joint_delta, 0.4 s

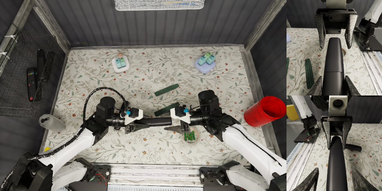R joints 23 71 36 -6 -62 -37, 202 -54 184, -3 96 -29, 100 4 0, 55. L joints -29 73 30 14 56 24, 203 32 168, 2 -96 -28, -100 -2 0, 34. Camera -1 -3 868, 42 7 -90, 2 -100 -6

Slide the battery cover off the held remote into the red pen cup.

R501491501494521505501 L500500500500500500466
